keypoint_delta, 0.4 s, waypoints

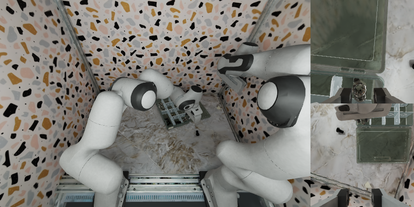R 472 571 634, -1 100 0, -33 -1 94, 27. L 264 814 569, 2 100 0, 43 -1 -90, 26. Camera 894, 1 76 65, 100 -1 0

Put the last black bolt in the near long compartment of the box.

R500500500502499495499499504 L542490420530500518462500482
